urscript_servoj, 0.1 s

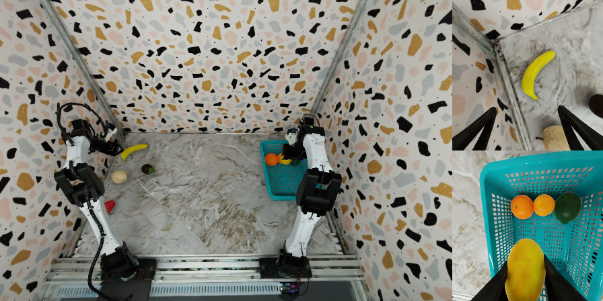R joints -13 117 109 -70 -12 -11, 440 -369 158, 26 14 -95, 1 -99 -14, 42. L joints 27 140 133 -57 21 42, 539 514 117, 53 -13 -84, -33 -94 -6, 93. Camera -118 -58 899, 63 -2 -78, -1 -100 1
servoj([-0.2268, 2.0366, 1.9099, -1.2160, -0.2015, -0.1911]) # right
rq_move(142) # right
servoj([0.4710, 2.4397, 2.3171, -0.9878, 0.3630, 0.7394]) # left
rq_move(3) # left

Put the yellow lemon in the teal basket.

servoj([-0.2287, 2.0319, 1.8881, -1.2546, -0.2014, -0.2013]) # right
rq_move(255) # right
servoj([0.4717, 2.4759, 2.3127, -0.9960, 0.3351, 0.7244]) # left
rq_move(0) # left
